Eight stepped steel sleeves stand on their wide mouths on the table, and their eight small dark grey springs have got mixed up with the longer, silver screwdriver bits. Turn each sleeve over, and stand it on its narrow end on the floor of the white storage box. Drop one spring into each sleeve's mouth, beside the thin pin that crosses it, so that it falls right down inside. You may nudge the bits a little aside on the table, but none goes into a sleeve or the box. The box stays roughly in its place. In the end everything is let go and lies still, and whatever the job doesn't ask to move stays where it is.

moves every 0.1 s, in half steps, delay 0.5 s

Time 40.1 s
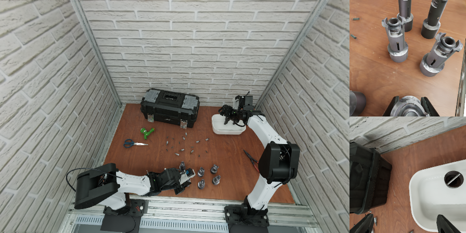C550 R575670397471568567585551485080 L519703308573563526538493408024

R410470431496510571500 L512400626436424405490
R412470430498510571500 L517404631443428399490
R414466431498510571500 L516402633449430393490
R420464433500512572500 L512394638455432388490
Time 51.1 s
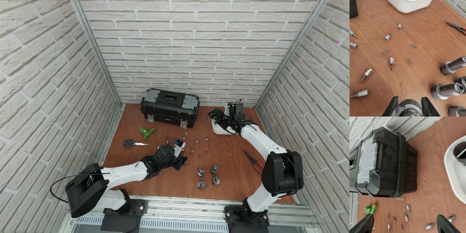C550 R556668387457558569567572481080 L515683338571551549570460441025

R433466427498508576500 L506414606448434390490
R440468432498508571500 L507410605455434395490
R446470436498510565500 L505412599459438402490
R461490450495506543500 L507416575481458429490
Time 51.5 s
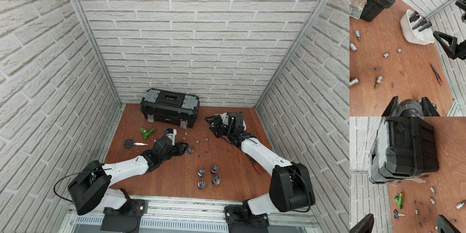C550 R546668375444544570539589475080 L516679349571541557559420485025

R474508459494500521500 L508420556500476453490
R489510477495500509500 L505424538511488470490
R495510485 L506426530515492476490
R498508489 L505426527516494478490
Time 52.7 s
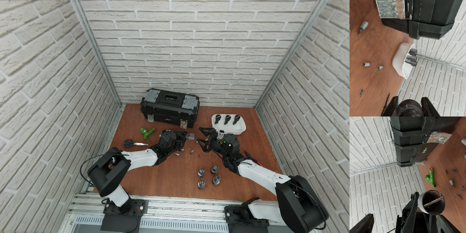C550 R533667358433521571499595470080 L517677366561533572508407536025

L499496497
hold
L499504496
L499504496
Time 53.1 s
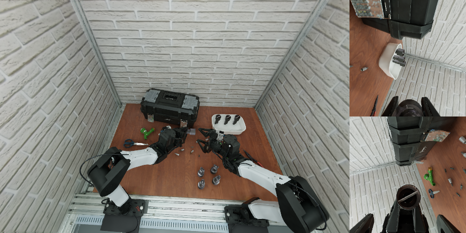C550 R533668358432522570499595469080 L518671369561525575502405530025

L499504496
L499504497
L499504497
L499504497
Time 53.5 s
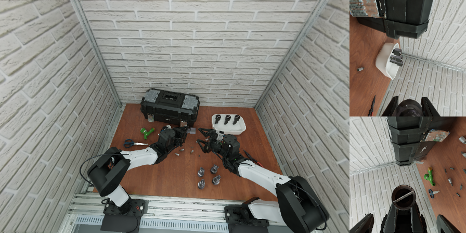C550 R533668358432522570499595469080 L518670369561523575501404529025

L499504497
L497504497
R497502501 L497504497
R496500505502500501500 L497504497
R480502525
R467502545504504501500
R453506560503502503483
R448496568505502504483
R463486555507502505490
R475482540507502505500
R487484525507502505460
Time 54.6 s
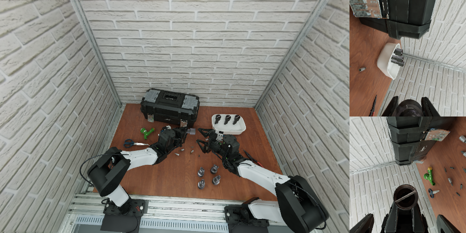C550 R531670359432523570500595468080 L517671368561524575501404530025

R491486520506502502460
R492492516504502501460
R493496514502500501464 L501496503
R493496514502502501464 L502496501
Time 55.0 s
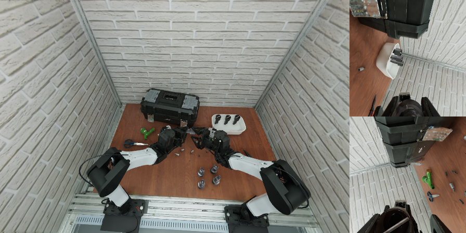C550 R525672365432524569500595467063 L517670368561524575501404529025

R493496514502502501464 L502496501
R495496513 L504496501500500500540
R498496510 L504496499500500500540
R500494506 L504498499500502500540
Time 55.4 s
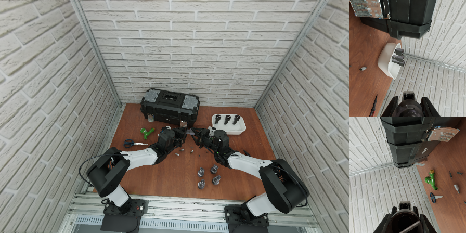C550 R524671366432522570499595469037 L517671368561525575502405530025

R501476504507500505490 L504514499496502505518
R501474504507498505490 L493514485494500504513
R499474502507498505490 L479518471491500507505
R513472498509496505490 L465518449494502511500
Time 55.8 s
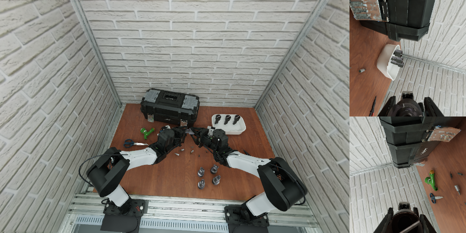C550 R523673367433525570500594467037 L516669369561522576499404528062

R525476494506494506490 L456520433495504515500
R546494491505490493490 L474530425509518535500
R564508489503486480490 L497548420522530557500
R588522491503476450490 L514576414527542578482
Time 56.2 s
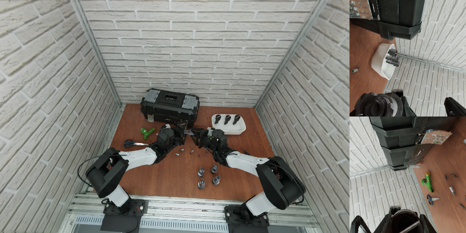C550 R524674367433525570500594466037 L516666369561520576498404527080

R605532497503468427490 L521596406531548590482
R624518521508464412490 L519596400533552592490
R631498537515464405490 L516594397535552593500
R636496542514462403490 L515592399536552594500
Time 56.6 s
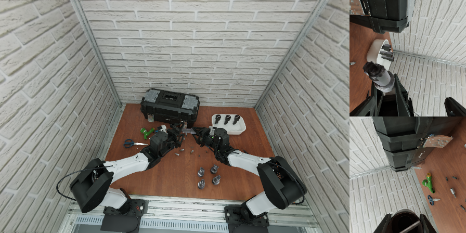C550 R529674369434527570502594466037 L512658359564514575502401516080

R638512543508464401490 L513592398536552594500
R642532543502468399490 L516580402543556588500
R646534544500470398490 L517562404548558579500
R650524550500472398490 L520552409556562569500
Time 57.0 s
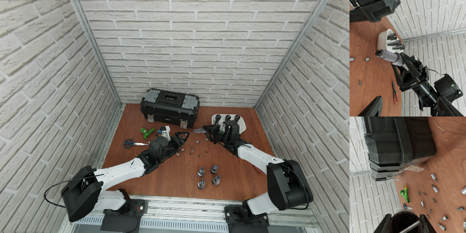C550 R550674377444548567539587470037 L516659346574521564535407490063

R652508557505472398490 L522552408560564564500
R650506562508476401490 L525578411562564558500
R648508568512478402490 L529596413565564555500
R612538560513486428490 L527632412564564557500
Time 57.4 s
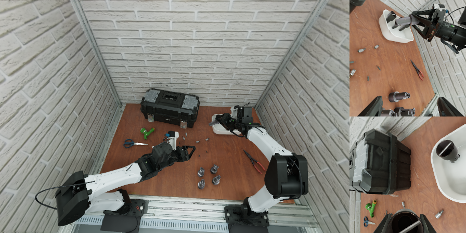C550 R573672389465566567578560482037 L521663331579534551557430458063

R581560553513490452490 L524668409563564561500
R541580534511494476490 L512670419549554558500
R515596516508496490490 L503648433537542551500
R505594504503496497490 L493602459521526535500
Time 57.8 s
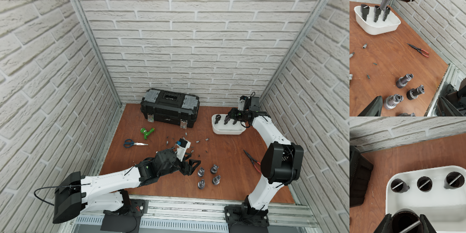C550 R598673403495572569599513493037 L528666316586536536548465419063

R503582499500498500490 L487576476508512526500
R503556503 L480566491501504522500
R504538506507498498490 L479566493498502523500
R504534501504498499490 L477566492498502523500
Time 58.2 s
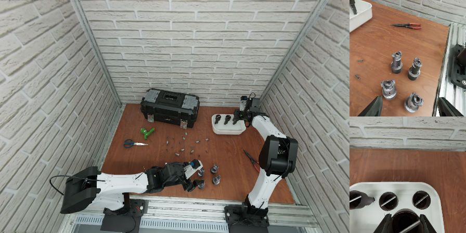C550 R605686407503571570600500496037 L532684303585548522528495404063

R502540494500498500490 L477568492496502522500
R501534492 L477566492496502522500
R502528490 L477566492496502522500
R501518492 L479560493497500520500
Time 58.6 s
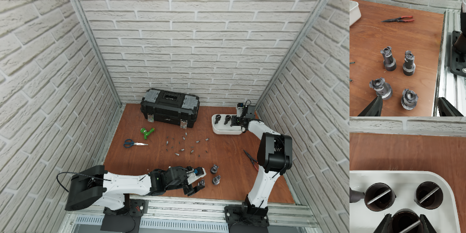C550 R605695406503572569600500496037 L533684302585548521526498403063

R502514494 L483540494497500514500
R502514494 L491522497499500508500
R503516492 L496508499
R501514492
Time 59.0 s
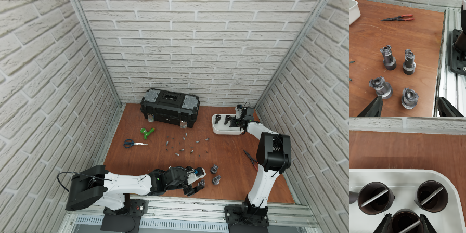C550 R605699406503572569600500496037 L532687301583551521525499403063

R502510494
hold
R501504498
R499504497
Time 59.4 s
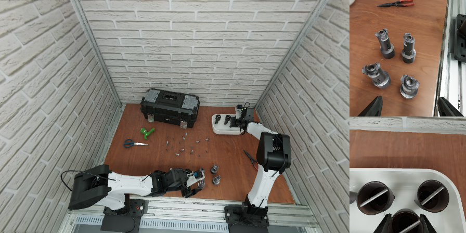C550 R605699406503572570600500496037 L530692301580556520525499403063

R499504497
R499504497
R499504497
R499504497
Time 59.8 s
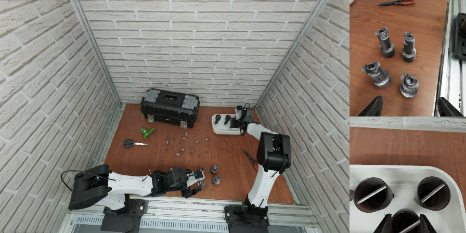C550 R605700406503572570600499496037 L530693301580556520525499403063

R499504497
R499504497
hold
R499502497497500501514 L504498501
R499502497497500501514 L509496503501500496500
R499504497497500501513 L533504510502500490500
R499508496 L556510516504500484500
R500502489494500500500 L570524519504500484500
R498496487489500500500 L578522520504500482500
R497478484489500500500 L568506518504500482485
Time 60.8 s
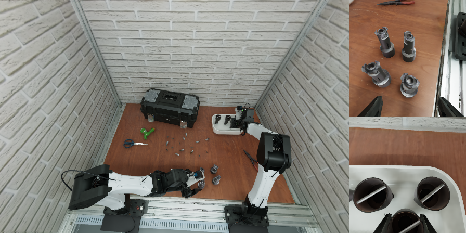C550 R605699406502571571600500497049 L530693301580557520525499403063

R499458485489500500500 L553496513503500486485
R497430484491500501500 L535482510502500488460
R497408480490500503500 L525478507502500490460
R478374467491504514531 L519478505502500490466
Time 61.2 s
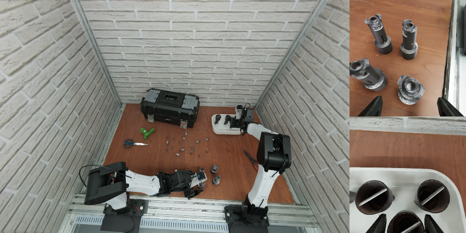C550 R605700406502571570600500497049 L535704302578559520525499403063

R461352456491508526531 L518480504503500492477
R441362451495510538517 L519480507503500491477
R426384452499510549500 L519480507502500490477
R413434445496510554500 L515480505502500494490
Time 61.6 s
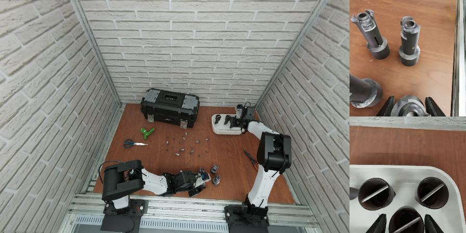C550 R605696405501574567600501497049 L540707303579558520525499403024

R408466443492508557500 L511480504
R405488438490508558500 L502456501499500504490
R409492435490510558500 L492434499497500509490
R409484440492510557500 L488388498498500512490
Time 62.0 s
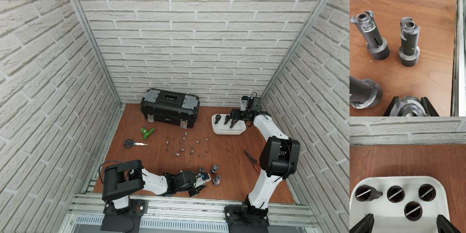C550 R601674403495572569599513494080 L540707303579558520525499403024

R409472446497510556500 L494342498501502504490
R411468451499510557500 L516304514495492479490
R413468452499510557500 L524296528488482462490
R413472452499510557500 L510336561465458445490
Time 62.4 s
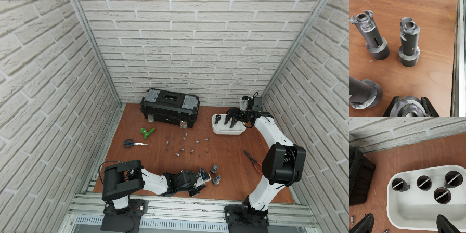C550 R589672395479571567592538489080 L539707303576562519525499403024

R413470452499510557500 L497370590444438431490
R415468452499510557500 L481404618431422426490
R416464455501510558500 L472418626428416423490
R418464456501512558500 L469422623429416419490
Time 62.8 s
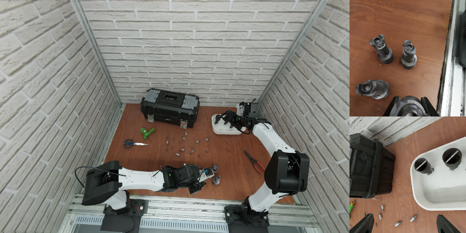C550 R576671387464566566579559483080 L539685303576562519526498404024

R421464454501512558500 L471414623430416415490
R422462457501512558500 L474404627436422405490
R424460458501512558500 L475400629443426399490
R426460458502512558500 L470410632446430396490
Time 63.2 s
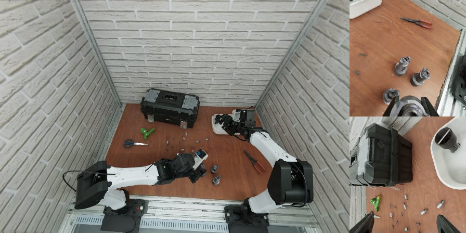C550 R564670379452557567560577478080 L535680318578554532555465425024

R428460457502512558500 L468422631446432396490
R432458459502516558500 L462432629448432396490
R433454461504518559500 L458434629448430396490
R445464465502516547500 L464436612462440412490
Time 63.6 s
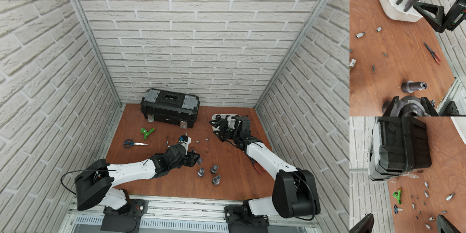C550 R552670371441544568537589474080 L528677337575545549562427471024

R456474469501512539500 L471432598475450427490
R477484481500508523500 L488420570496470447490
R488494487500504511500 L501410549512484462490
R498494495501504504500 L507406534519492471490
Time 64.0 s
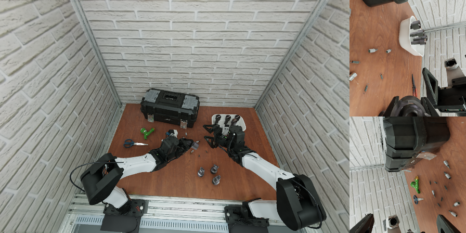C550 R539669362433530568513595470080 L521678355568537564534408517024

R499496496 L509410529520496475490
R499498496 L507414528519496477490
R499498496 L507416528519496477490
R499498496 L506418525519496477490
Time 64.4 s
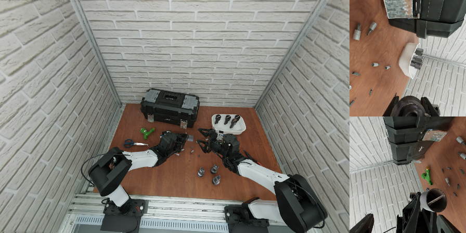C550 R533669358431522569500595469080 L516682364560537571512408538024

R501496496 L506424524518496479490
R503496497 L505438515516498485490
R501494498 L504458508510500489490
L499474502506500494490
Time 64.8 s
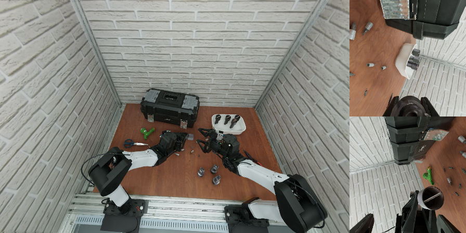C550 R533669358431522569499595469080 L517680365560536572510408537024

L498484499
L499490497
L499492496
L499492496
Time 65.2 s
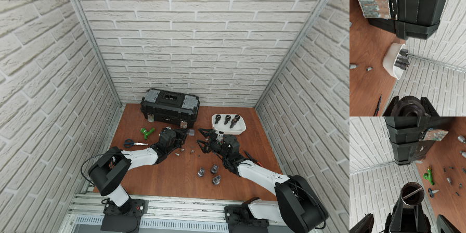C550 R533668357432522570498595469080 L518673368561526574503405531024

L499496497
hold
L501506498
L501506498
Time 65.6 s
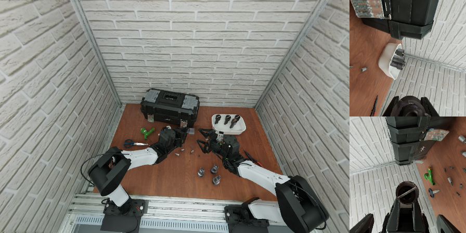C550 R533668357432522570498595469080 L518671369561525575502405530024

L501506498
L501506498
L501506498
L501506498
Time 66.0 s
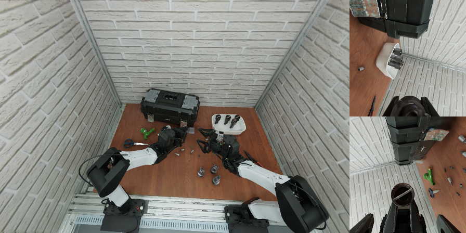C550 R533668357432522570498595469080 L517670368562524575501404529024

L501506498
L501506498
R499500504 L501506498
R495500507502500501500 L500506500
R480500527504502501500 L500506500
R462500548 L500506500
R447506564502504501482 L500506500
R443500571504504501482 L500506500
R460494553506504502490 L500504500
R474494537503502503500 L500504500
R488492521503502503460
R492492516503502503460
R493494514504502501460
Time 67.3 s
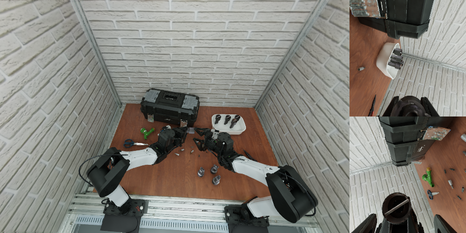C550 R525671364432523569500595468063 L517670368562524575501404530024

R493500512502500501464
R493500512502500501464
R493500512502500501464
R494498511 L500498500503500499540
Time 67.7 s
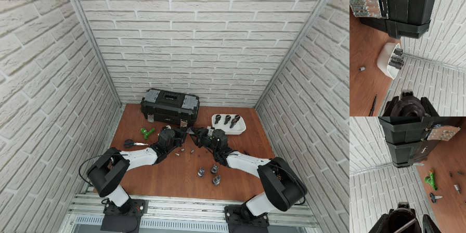C550 R523671367432522570499595469037 L517671368561525575502405530024

R497500508 L501500498501500498540
R501498504 L503502499500500500540
R501480504505502504490 L501516496496500505519
R501476503506500502490 L487516483494500504514
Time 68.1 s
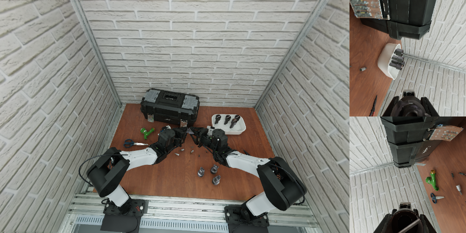C550 R522671367431521570499595469037 L517671369561525575502405530024

R499474502508498503490 L475518468491500507506
R511470498509496505490 L461518448491502512500
R525470494508496507490 L455516435495504515500
R543486492506492494490 L474526429508518537500
